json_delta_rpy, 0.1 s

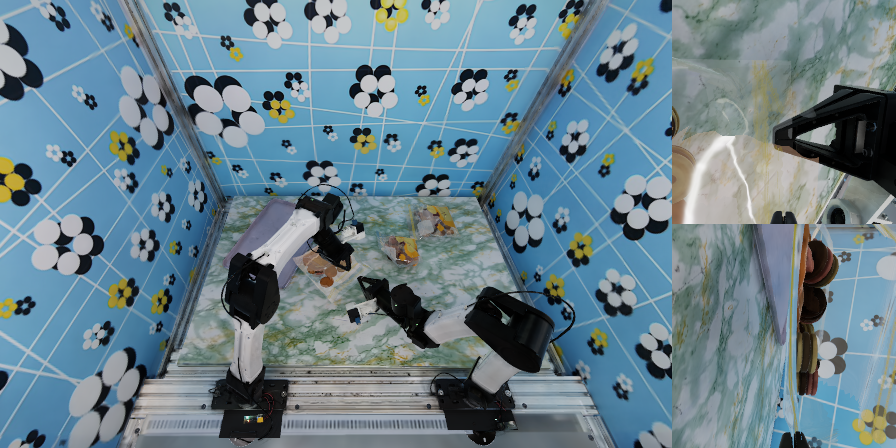R 294 -10 106, 75 61 -24, 16 18 97, 2. L 307 36 163, -22 -49 -84, -66 -56 50, 2. Camera -117 67 886, 63 0 -77, 0 -100 -1

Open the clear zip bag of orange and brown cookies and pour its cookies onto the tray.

{"right": {"position": {"x": -0.3, "y": 0.1, "z": -0.2}, "grip": 0.00}, "left": {"grip": 0.00}}
